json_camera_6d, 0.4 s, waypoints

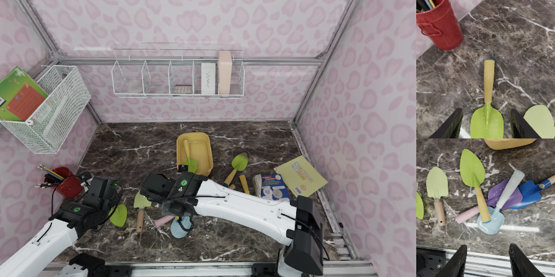R -91 220 623, -15 38 91, 99 8 13, 50. L -393 219 710, -42 4 91, 80 -47 38, 55. Camera 803, 0 -64 -77
{"right": {"position": [-0.091, 0.220, 0.623], "rotation": [0.023, -0.923, 0.383, 0.989, 0.078, 0.128], "gripper": 0.050}, "left": {"position": [-0.393, 0.219, 0.710], "rotation": [-0.440, -0.882, -0.167, 0.796, -0.469, 0.383], "gripper": 0.055}}

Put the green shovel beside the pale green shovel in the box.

{"right": {"position": [-0.091, 0.220, 0.623], "rotation": [0.023, -0.923, 0.383, 0.989, 0.078, 0.128], "gripper": 0.051}, "left": {"position": [-0.412, 0.219, 0.782], "rotation": [-0.429, -0.882, -0.198, 0.811, -0.472, 0.346], "gripper": 0.053}}
